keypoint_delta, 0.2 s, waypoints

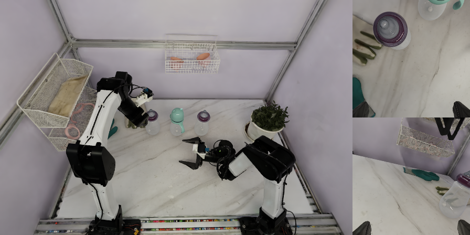R 50 743 430, -98 1 18, 17 -31 93, 92. L -152 630 531, 24 93 26, 72 1 -70, 89. Camera 870, 2 76 65, 100 -2 0

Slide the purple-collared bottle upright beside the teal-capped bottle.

R500500500499502496501499504 L500502502504500495497500501
